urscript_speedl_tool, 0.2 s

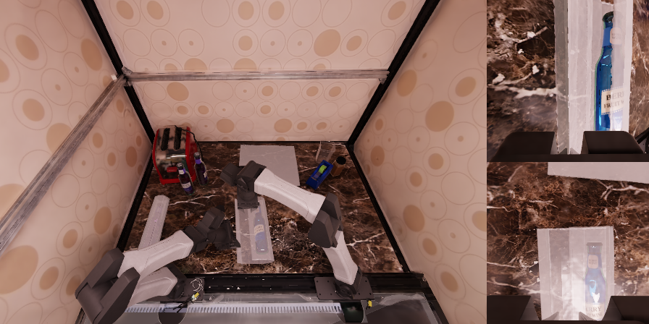R 17 745 371, 2 97 25, 100 -2 3, 23. L -20 839 266, 60 75 28, 77 -63 5, 3. Camera 876, 0 77 64, 100 0 0

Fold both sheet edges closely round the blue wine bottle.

speedl(in_tool([0.000, 0.000, 0.000, 0.00, 0.00, 0.00]), a=5) # right
rq_move(178) # right
speedl(in_tool([0.003, -0.001, -0.001, 0.00, 0.02, -0.04]), a=5) # left
rq_move(255) # left
